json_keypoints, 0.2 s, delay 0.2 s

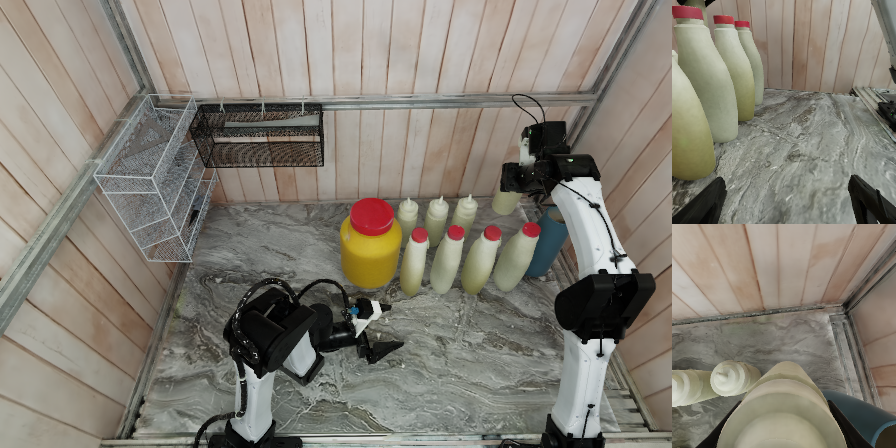R 560 -304 275, 67 -8 -73, -10 -99 2, 58. L 251 9 107, 22 -97 -5, -97 -22 2, 90. Camera -139 101 911, 66 4 -75, 3 -100 -3
{"right": {"points": [479.4, -293.8, 362.6, 564.3, -265.3, 273.7, 556.5, -342.6, 275.5]}, "left": {"points": [224.6, 125.4, 112.4, 197.9, -3.6, 107.6, 304.7, 20.8, 105.9]}}

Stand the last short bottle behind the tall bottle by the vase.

{"right": {"points": [530.7, -317.0, 273.9, 603.8, -296.3, 179.2, 604.6, -333.1, 178.9]}, "left": {"points": [217.7, 138.5, 117.7, 188.9, 10.0, 111.3, 296.2, 32.6, 111.8]}}
